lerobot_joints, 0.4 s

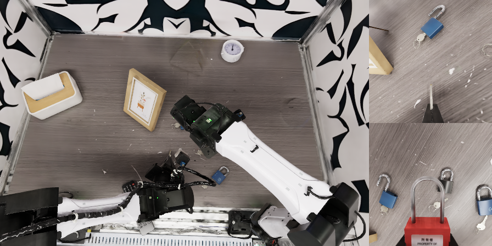R joints 44 93 79 -74 14 100, 243 -122 144, 21 -13 -97, -82 -57 -10, 38. L joints -78 101 47 -12 -51 -30, 190 3 48, 80 -9 -60, -40 -81 -42, 2. Camera 66 -47 777, 34 0 -94, 3 -100 1
{"right_j1.pos": 44.4, "right_j2.pos": 93.0, "right_j3.pos": 79.2, "right_j4.pos": -73.5, "right_j5.pos": 13.9, "right_j6.pos": 99.6, "right_grip.pos": 40, "left_j1.pos": -78.4, "left_j2.pos": 100.9, "left_j3.pos": 47.1, "left_j4.pos": -11.6, "left_j5.pos": -51.0, "left_j6.pos": -29.9, "left_grip.pos": 2}

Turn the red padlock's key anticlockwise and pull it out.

{"right_j1.pos": 44.4, "right_j2.pos": 94.5, "right_j3.pos": 79.0, "right_j4.pos": -77.6, "right_j5.pos": 14.2, "right_j6.pos": 101.3, "right_grip.pos": 0, "left_j1.pos": -78.4, "left_j2.pos": 104.4, "left_j3.pos": 45.9, "left_j4.pos": -11.0, "left_j5.pos": -53.6, "left_j6.pos": -32.0, "left_grip.pos": 0}
